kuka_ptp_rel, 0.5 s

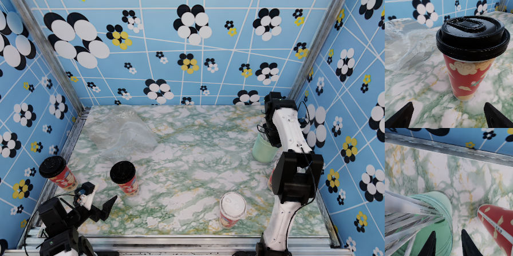R joints -6 114 108 -75 20 71, 407 -404 161, 11 -36 -93, -98 -21 -3, 31. L joints 30 15 8 -26 52 32, 209 271 114, 84 -43 -35, -48 -88 -8, 90. Camera -119 -56 885, 64 0 -77, 0 -100 0

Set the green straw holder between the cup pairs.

R: PTP_REL {A1 0.10, A2 0.39, A3 0.43, A4 -0.30, A5 0.16, A6 0.11}
R: GRIP(30.3)
L: PTP_REL {A1 0.06, A2 0.00, A3 -0.02, A4 0.53, A5 0.17, A6 0.13}
L: GRIP(91.1)
